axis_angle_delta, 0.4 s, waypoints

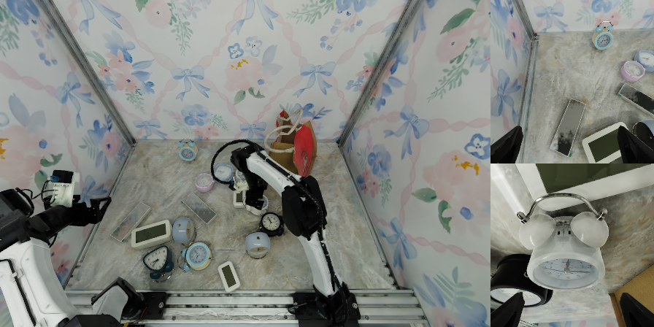R 354 -116 79, -7 -28 -96, 97 -25 1, 92. L 244 411 261, 80 -5 -59, -7 -100 0, 91. Camera -46 -48 796, 63 0 -78, 0 -100 0

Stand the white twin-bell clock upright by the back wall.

right position: -0.3 0.5 0.1; rotation: 0.76 0.23 0.61 2.2
left position: 0.0 -0.1 -0.1; rotation: -0.86 0.09 -0.49 0.3; gripper: 9.2
